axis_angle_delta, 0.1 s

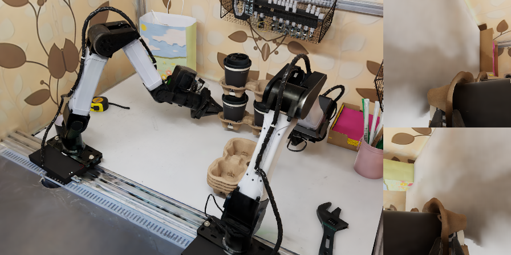R 470 -182 67, 46 78 -44, 3 -50 -86, 7. L 424 32 66, 67 -59 -46, 13 -52 85, 7. Camera -533 -560 763, 66 49 -57, 60 -80 0

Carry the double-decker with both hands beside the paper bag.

right position: 1.3 2.9 2.1; rotation: 0.29 -0.95 -0.15 3.1; gripper: 0.4
left position: 0.3 2.6 2.2; rotation: -0.25 -0.96 -0.15 3.3; gripper: 0.5
